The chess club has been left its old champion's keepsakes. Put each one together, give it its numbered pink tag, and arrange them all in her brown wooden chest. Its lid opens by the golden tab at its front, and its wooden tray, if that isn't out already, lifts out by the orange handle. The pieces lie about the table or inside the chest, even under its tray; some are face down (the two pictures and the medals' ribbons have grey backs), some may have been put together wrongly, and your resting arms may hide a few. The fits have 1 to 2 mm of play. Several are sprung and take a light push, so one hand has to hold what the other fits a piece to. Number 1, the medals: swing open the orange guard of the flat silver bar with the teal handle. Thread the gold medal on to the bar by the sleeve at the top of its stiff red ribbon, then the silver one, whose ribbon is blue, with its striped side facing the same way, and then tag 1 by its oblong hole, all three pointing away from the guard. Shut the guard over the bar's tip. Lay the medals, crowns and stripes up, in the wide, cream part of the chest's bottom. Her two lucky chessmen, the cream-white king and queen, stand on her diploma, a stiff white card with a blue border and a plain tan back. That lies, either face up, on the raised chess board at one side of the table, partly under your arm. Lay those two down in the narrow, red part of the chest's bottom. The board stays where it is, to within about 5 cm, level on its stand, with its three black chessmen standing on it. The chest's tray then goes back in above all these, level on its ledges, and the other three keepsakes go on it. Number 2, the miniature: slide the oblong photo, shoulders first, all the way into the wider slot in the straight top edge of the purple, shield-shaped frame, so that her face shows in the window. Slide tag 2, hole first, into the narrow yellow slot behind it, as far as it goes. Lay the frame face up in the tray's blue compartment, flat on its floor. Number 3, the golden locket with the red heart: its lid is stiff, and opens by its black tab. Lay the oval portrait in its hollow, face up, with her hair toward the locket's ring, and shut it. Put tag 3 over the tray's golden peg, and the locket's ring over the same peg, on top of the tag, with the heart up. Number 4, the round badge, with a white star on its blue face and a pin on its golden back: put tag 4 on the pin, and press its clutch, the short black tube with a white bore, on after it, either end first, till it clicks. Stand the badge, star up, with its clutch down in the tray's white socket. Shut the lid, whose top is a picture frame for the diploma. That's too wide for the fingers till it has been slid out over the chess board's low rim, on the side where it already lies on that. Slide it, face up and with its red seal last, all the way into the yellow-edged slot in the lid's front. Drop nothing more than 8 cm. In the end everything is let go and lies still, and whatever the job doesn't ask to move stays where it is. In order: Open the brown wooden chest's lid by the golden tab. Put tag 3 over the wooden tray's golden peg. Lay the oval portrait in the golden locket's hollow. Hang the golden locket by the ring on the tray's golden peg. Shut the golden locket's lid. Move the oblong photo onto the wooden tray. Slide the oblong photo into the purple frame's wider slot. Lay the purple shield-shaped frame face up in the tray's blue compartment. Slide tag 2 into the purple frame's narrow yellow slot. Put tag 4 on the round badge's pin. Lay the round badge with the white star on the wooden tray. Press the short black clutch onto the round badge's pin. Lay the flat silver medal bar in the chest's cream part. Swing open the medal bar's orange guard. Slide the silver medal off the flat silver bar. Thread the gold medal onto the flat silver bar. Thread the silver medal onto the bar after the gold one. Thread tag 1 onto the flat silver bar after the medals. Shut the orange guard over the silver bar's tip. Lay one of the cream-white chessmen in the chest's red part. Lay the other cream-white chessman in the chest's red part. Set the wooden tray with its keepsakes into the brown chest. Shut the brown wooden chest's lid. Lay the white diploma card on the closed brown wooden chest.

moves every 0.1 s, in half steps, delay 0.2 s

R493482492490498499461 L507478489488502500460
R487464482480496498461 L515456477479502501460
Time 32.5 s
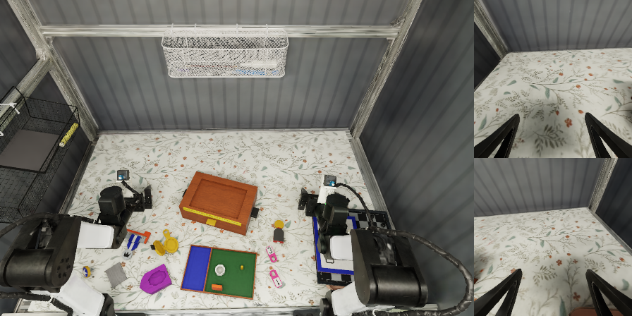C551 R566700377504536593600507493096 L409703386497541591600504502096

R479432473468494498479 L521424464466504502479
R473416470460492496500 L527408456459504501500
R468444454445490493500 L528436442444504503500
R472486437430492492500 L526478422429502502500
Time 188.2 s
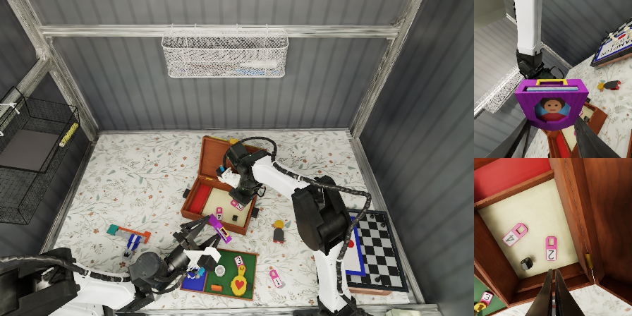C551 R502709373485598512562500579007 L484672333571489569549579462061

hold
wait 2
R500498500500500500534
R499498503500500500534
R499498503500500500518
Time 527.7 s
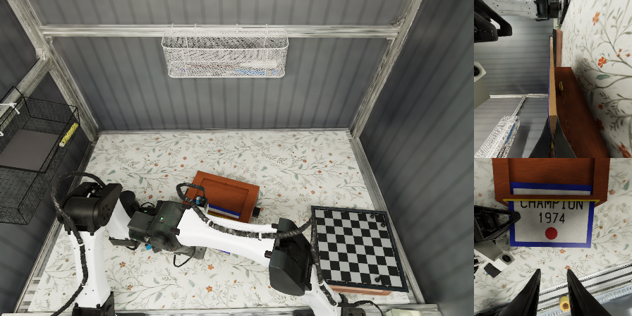C551 R470688327512594533595499468040 L460703355600501494499600501004

L502502508
L501502506
L501502506
L501502506
L501502506
L500502504
L499502503
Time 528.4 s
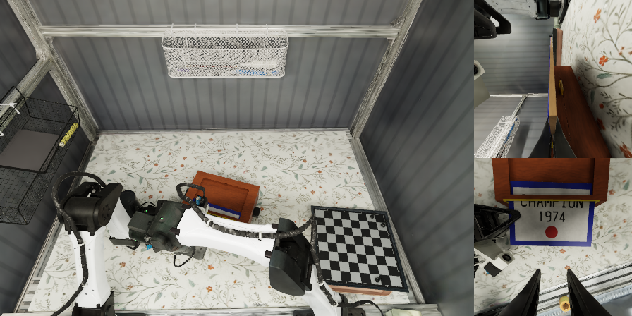C551 R470688327512594533595499468040 L460703355600501495499600500004

hold
hold
hold
hold
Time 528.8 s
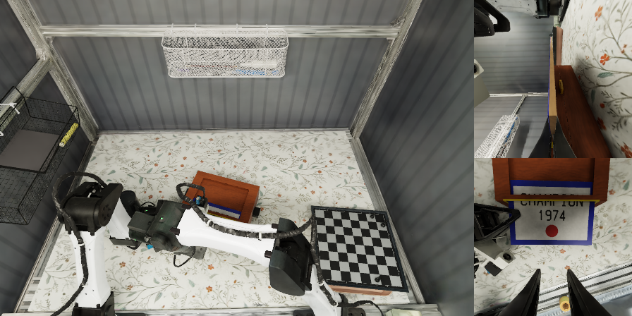C551 R470688327512594533595499468040 L460703355600501496499600500004

hold
R500500500500500500520 L498502501498500501522
R500500500500500500520 L500502500498500501522
R500500500500500500511 L500498496502504499513
L499490491509506499500
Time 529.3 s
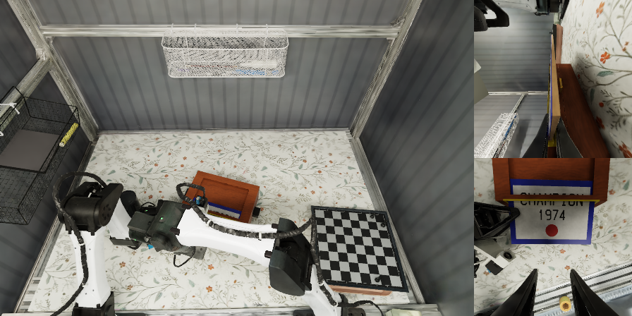C551 R470688327512594533595499468059 L460705357600502499498600496025

L499488491511506498500
L501488490511508498500
R499526505502500499500 L491488493509504499500
R498552508504500500500 L481492500506500499500
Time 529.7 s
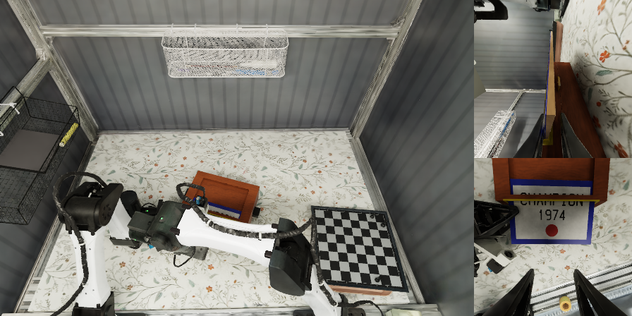C551 R470688327512594533595499468060 L460705357600502499498600497025

R499574510 L467494508504492500500
R497582511 L455494515504486500500
R491570512 L448492519503484501500
R489564513503500505500 L448488522503482501500
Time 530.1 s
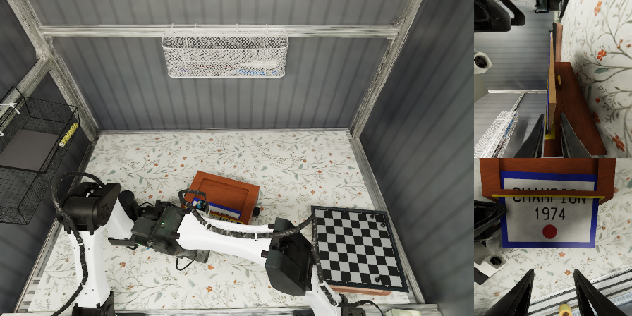C551 R471696327514593534595497468060 L456704358600502502498600498025

R494552517 L462470527503480501500
R497542518 L477456528503480501500
R500534519 L488452530501480502500
R505530516 L494466525498484501500
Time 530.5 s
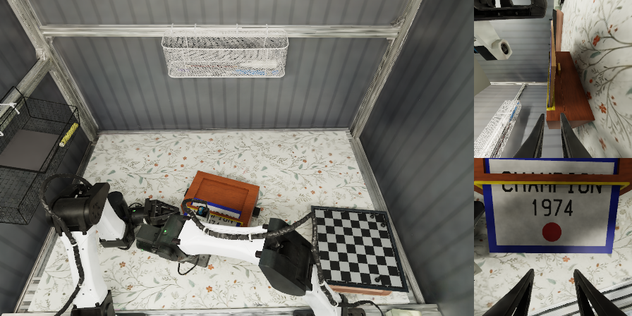C551 R470702328511593535595500468060 L450702361599502511498600500025

R508528514 L493476523494484501500
R508526509 L492482521494484501500
R510524508 L492480521496484500500
R511524507 L492478521498486501500
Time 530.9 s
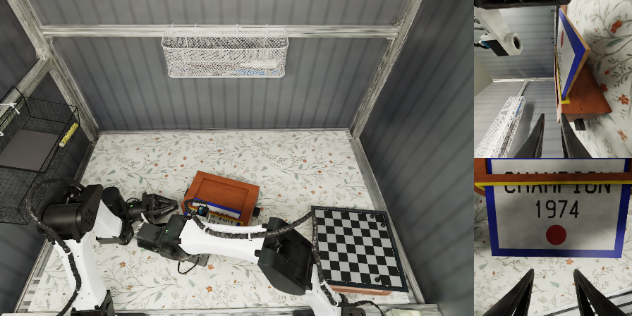C551 R469703329510593536595502468060 L449697364599502516498600500025

R511524507499498494500 L491480519498486501500
R510520506 L491478519498486501500
R505514504 L491476519498486501500
R501510502 L491482517498488501500
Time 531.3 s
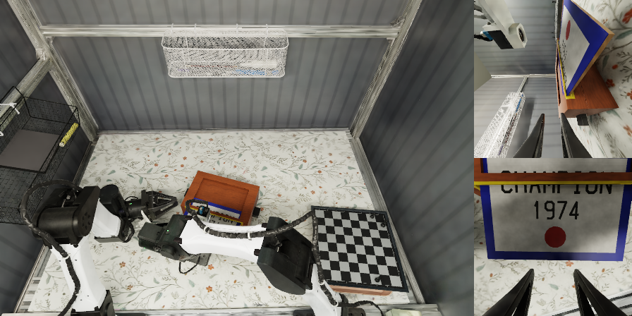C551 R470704330511593535595501469060 L449695366598503521497600499025

R500508500 L494486513498490501500
R502508499 L494490510500492500500
R502508499 L493492509500494500500
R502508499 L494490506
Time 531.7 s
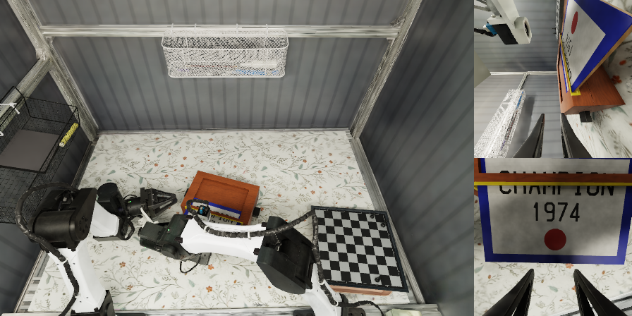C551 R470705330511593536595501469060 L449694367597503524497600498025

R502508499 L494490506
R502504499 L496492505
L498494504
hold
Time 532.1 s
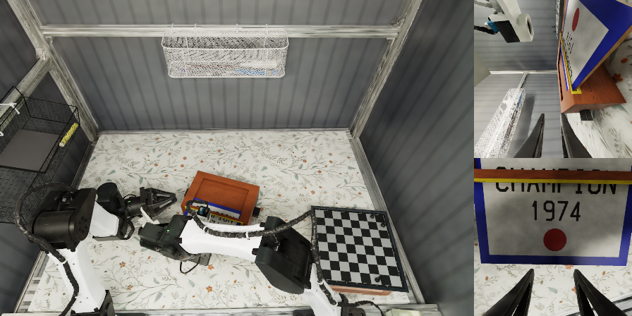C551 R470706330512593535595500469060 L448693368597503525497600499025

hold
hold
hold
R501498506
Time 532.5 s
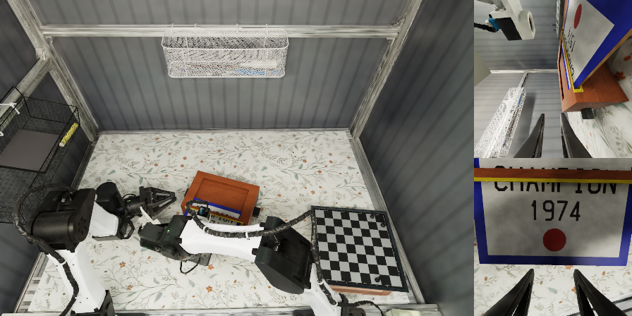C551 R470706330512593535595500469060 L448692368596503526497600499025

R504498511
R505498513
R505498516
R503496517
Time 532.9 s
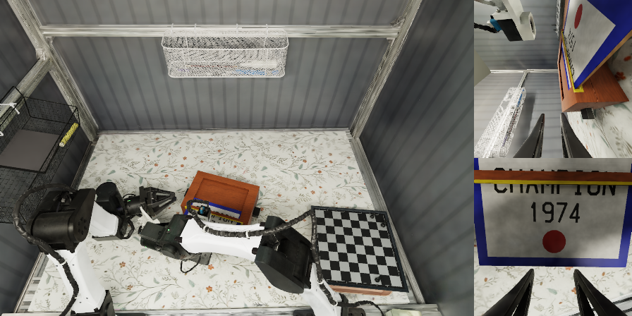C551 R471706331512593535595499469060 L448692368596503526497600498025

R501496513
R502496515
R503496517
R503496517
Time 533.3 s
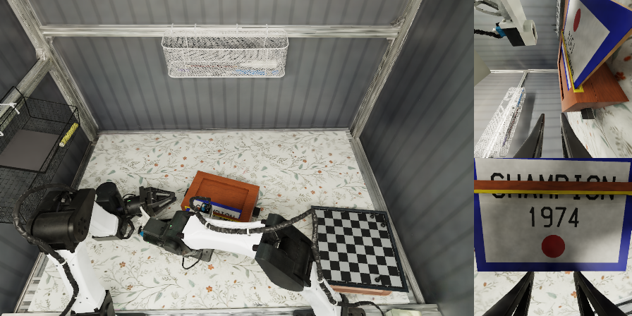C551 R472706333512593535595499469060 L448692368596503526497600498025

R503496517
R503494517
R502494515
R503494517
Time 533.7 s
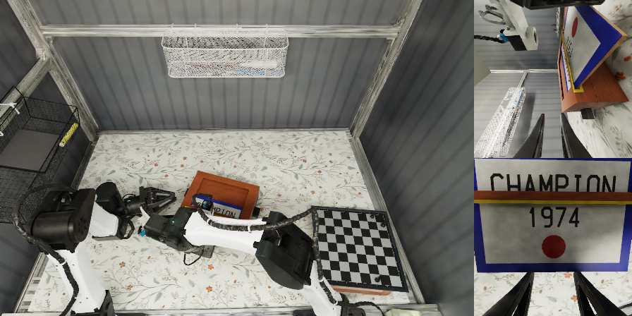C551 R473706336513593535595499469060 L448692368596503526497600498025

R501494518
R500494516
R500494516
R500494516
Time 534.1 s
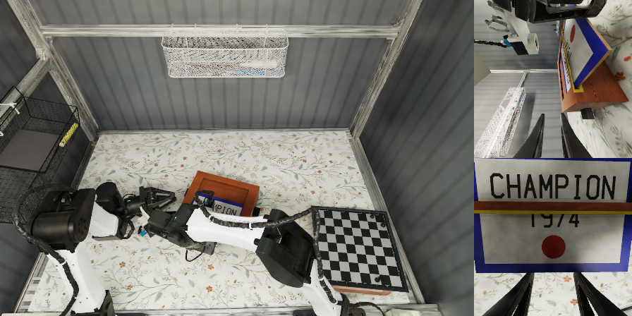C551 R474706338513593535595499468060 L448692368596503526497600498025

R500494516
R499492517
R499492517
R498492515
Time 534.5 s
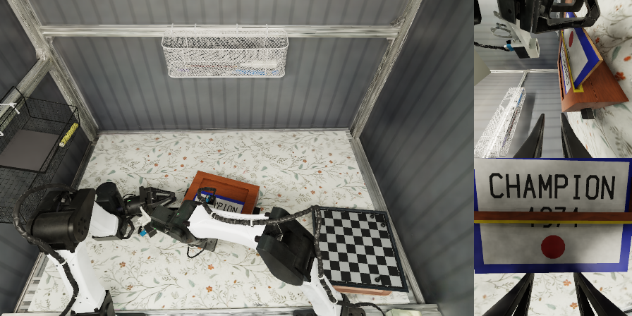C551 R475706340513593535595498469060 L448692368596503526497600498025

R497492518
R497492518
R496492516
R495492519
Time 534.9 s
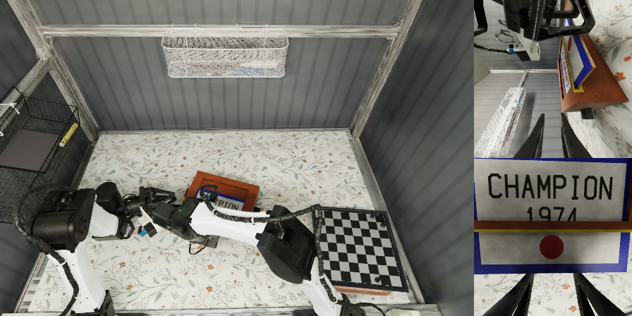C551 R476706343514593535595498469060 L448692368596503526497600498025

R495492519
R494492517
R492492518
R493492520
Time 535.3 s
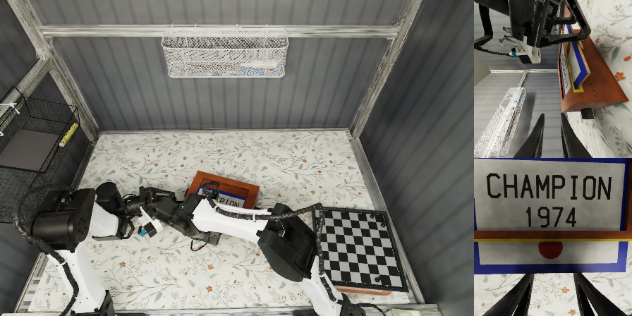C551 R477706345514593535595498469060 L448692368596503526497600498025

R492492518
R492490521
R492490521
R489490521501500506500
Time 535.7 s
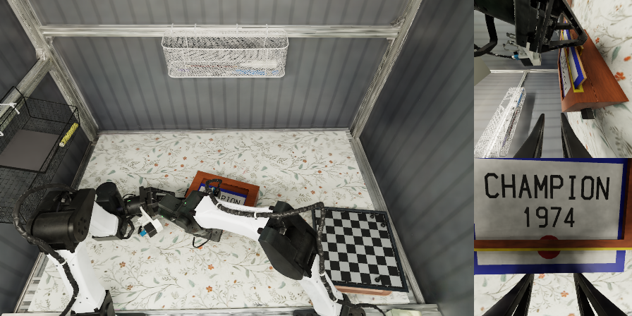C551 R478706347514593535595497469060 L448692368596503526497600498025

R487490522501500506500
R487488522501498506500
R488488519501498506500
R489488521501498506500
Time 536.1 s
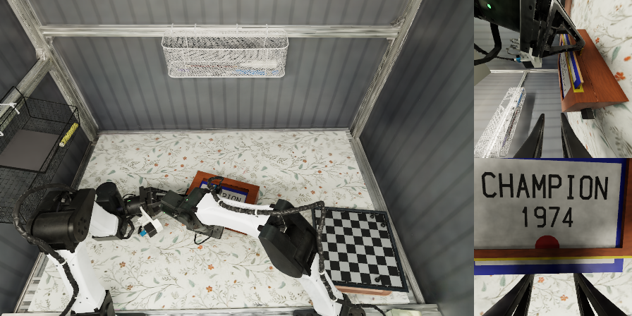C551 R479706349515593534595497468060 L448692368596503526497600498025

R488488523502498508500
R487488522502498508500
R487488522502500508500
R487488522501500506500
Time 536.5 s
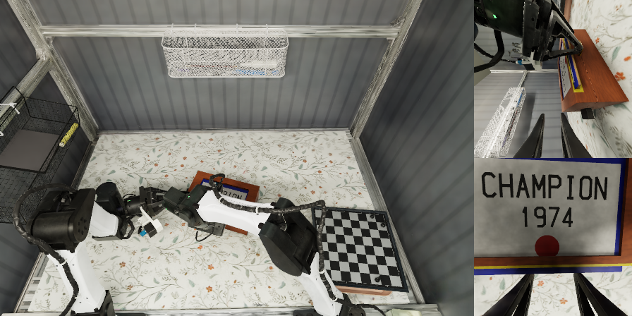C551 R480706352515593535595497469060 L448692368596503526497600498025

R486488524501498506500
R489490525501498506500
R488488512501498506500
R485486506501500506500
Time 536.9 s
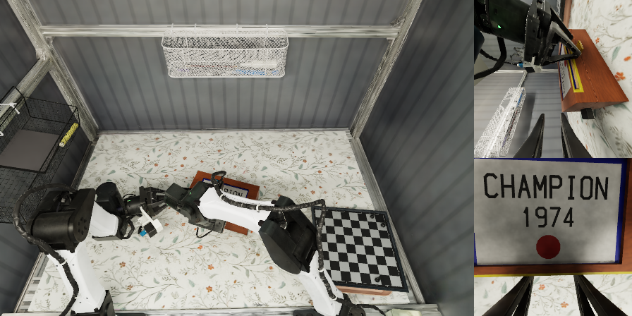C551 R480706353514593535595497469060 L448692368596503526497600498025

R485484502501500506500
R484484496501500506500
R481482491502500508500
R482482492501500506500
R483476491501502506500
R483472487501502506500
R481466488502502508500
R482466485502502508500
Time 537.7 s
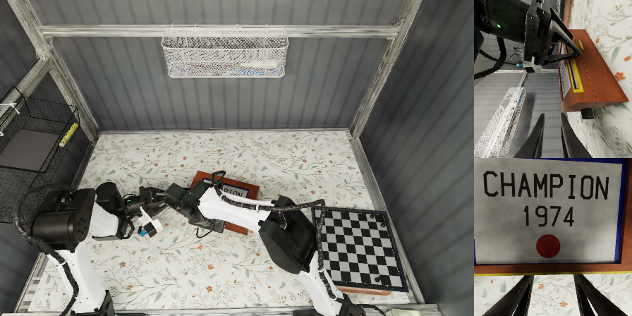C551 R480706353515593534595496469060 L448692368596503526497600498025

R481462488502502508500
R481458488502502508500
R481454488503502510500
R483456487502502508500
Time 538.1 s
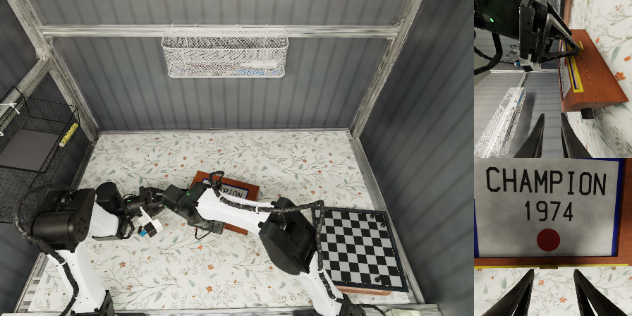C551 R479704351515593534595496469060 L448692368596503526497600498025

R486458485502502508500
R485454486503502510500
R486454488503502510500
R484452489503502510500
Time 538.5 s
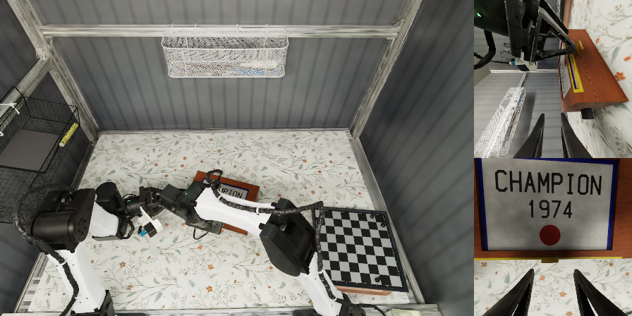C551 R479702350515593534595495469060 L448692368596503526497600498025

R484454493504502511500
R485458495503502510500
R489464493503502510500
R487464494503502510500
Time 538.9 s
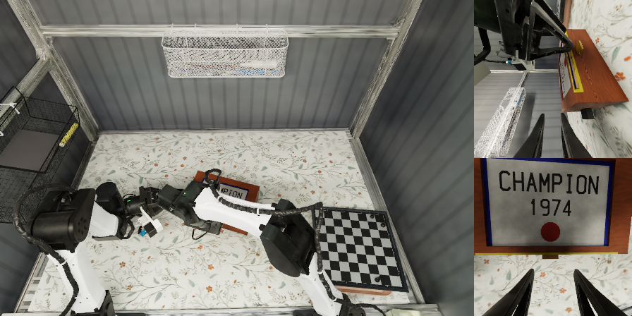C551 R478701349516593533595495469060 L448692368596503526497600498025

R487466494503502510500
R485466495503502510500
R488468495503502510500
R492474498502500508500
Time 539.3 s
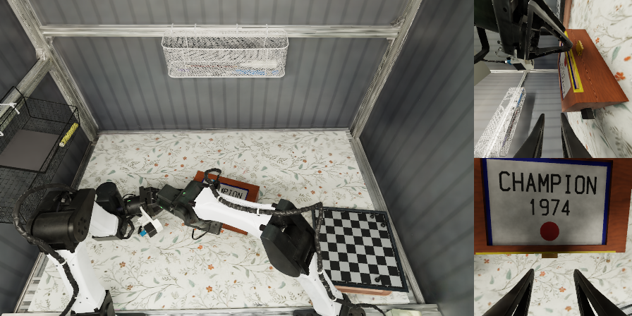C551 R478700349515593534595496469060 L448692368596503526497600498025

R496482498501500506500
R497490499
hold
hold
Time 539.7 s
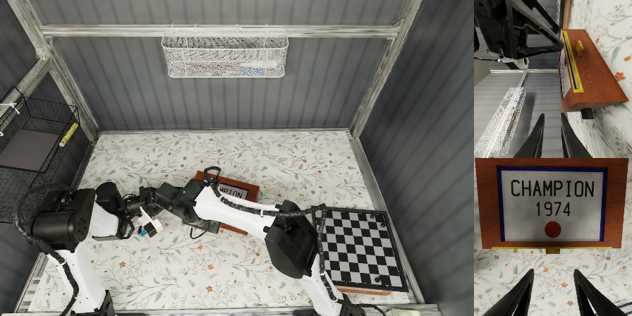C551 R477696349512593535595499468060 L448692368596503526497600498025

R497504499
R497504499
R497504499
hold
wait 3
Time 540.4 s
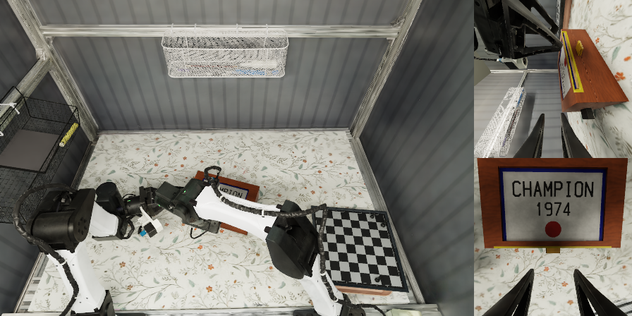C551 R477696349512593535595500469060 L448692368596503526497600498025

hold
hold
hold
hold
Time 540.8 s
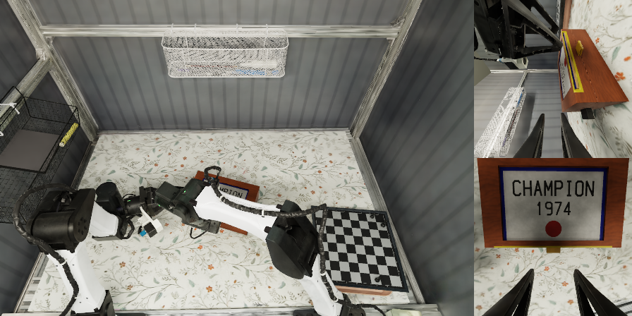C551 R477696349512593535595500469060 L448692368596503526497600498025

hold
hold
hold
hold
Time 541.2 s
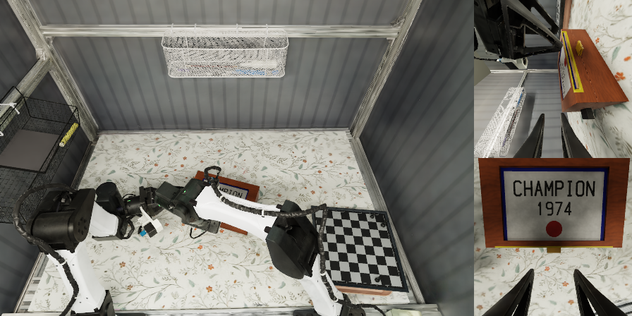C551 R476696349511593535595500469060 L448692368596503526497600498025

hold
hold
hold
hold
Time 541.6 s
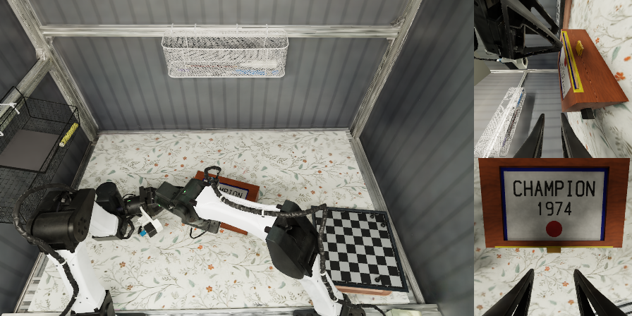C551 R476696349511593535595500469060 L448692368596503526497600498025

done
